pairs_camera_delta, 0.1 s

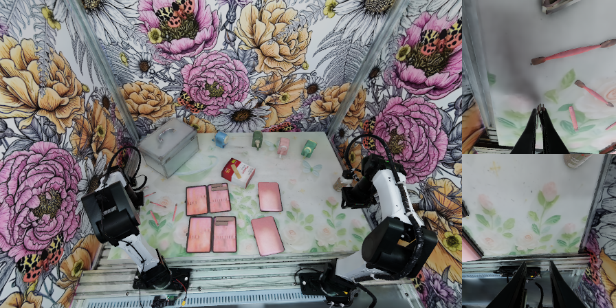R 455 202 798, -2 65 76, 100 3 0, 33. L -413 247 904, -1 66 75, 97 -18 17, 9. Camera 885, 2 -64 -76

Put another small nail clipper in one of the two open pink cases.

R: position x=+0 y=+0 z=+0 grip=-1 | L: position x=+49 y=-13 z=-46 rotation rx=+0.6 ry=-8.3 rz=-9.6 grip=-6
